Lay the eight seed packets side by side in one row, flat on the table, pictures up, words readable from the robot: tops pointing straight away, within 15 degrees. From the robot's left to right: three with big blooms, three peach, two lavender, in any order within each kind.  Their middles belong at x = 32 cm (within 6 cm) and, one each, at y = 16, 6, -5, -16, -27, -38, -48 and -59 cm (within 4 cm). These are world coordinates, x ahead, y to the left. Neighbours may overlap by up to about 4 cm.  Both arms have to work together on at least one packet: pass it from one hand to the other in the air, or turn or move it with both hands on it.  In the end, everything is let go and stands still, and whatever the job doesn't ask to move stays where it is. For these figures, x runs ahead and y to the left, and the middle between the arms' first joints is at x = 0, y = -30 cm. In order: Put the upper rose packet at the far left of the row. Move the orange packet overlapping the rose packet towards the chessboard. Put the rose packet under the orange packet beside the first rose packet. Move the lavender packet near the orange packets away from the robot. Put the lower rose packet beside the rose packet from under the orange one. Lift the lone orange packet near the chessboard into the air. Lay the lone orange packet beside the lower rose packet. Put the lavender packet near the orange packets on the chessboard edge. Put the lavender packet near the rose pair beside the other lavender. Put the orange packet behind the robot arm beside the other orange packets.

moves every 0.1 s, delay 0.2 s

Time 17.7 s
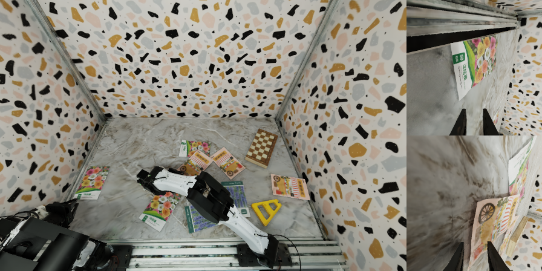C550 R478694349540566563533425557028 L369682311499560580501420560019

R503515498
R504518497
R500500500500500500500
hold
hold
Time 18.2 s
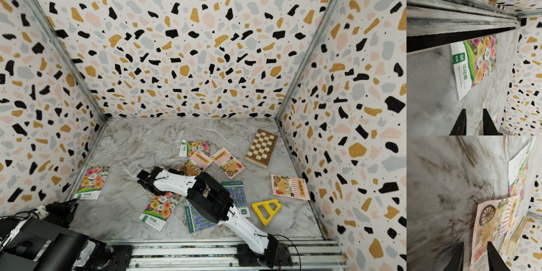C550 R478695349540565564533424556028 L369682311499560580500420560019

hold
R502502503
R506504507
R507504509
R509504509
R510507508499501501487
R510509505499501501487
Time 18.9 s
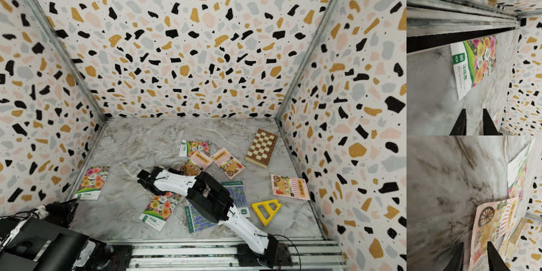C550 R478695350540565565532424556028 L369682311499560580501420560019

R508510503499501501478
R506510501498501501485
R506506501
R506505500
R506498500
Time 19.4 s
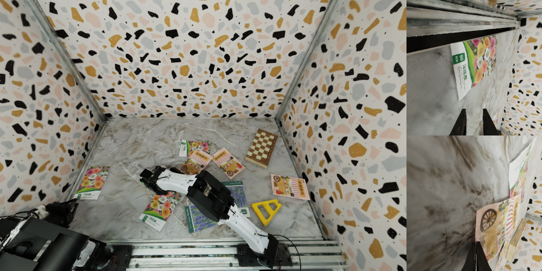C550 R479697352539564566532423555002 L369682311499560580501420560019

R506491500497501501500
R505475500497501501498
R505460500497501501498
R505444500
R504432500
R505441500
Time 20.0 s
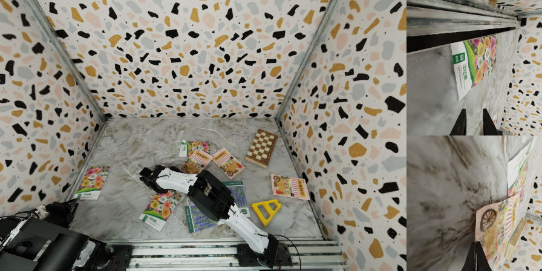C550 R479694352540565564532424557002 L369682311499560580500420560019

R507456500
R509473498
R508482499
R506483500
R505483501
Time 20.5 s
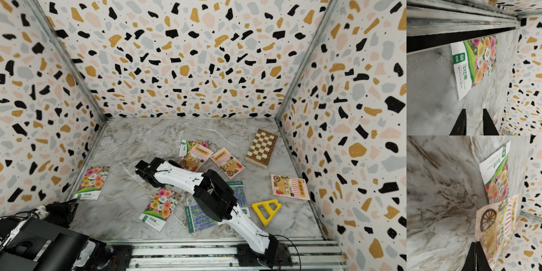C550 R479682352540566564532425558002 L369682311499560580500420560019

R503483501
R502486502
R501492501
R501498501
hold
